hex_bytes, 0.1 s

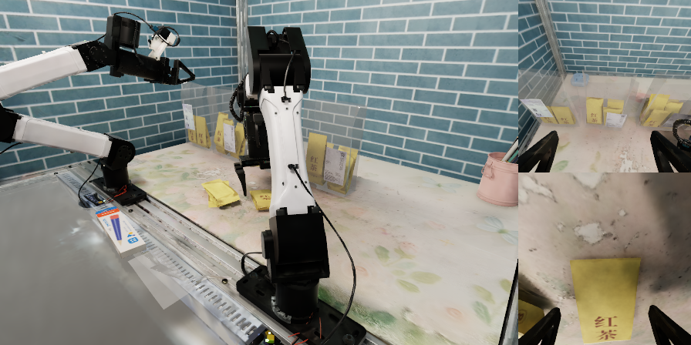R 7 349 723, 7 99 -15, 98 -4 19, 86. L -226 86 933, 66 27 70, 74 -4 -67, 92. Camera 377, 0 39 92, 100 0 0

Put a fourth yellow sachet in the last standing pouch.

80E80481F7FA7F380111A800800800800800800000
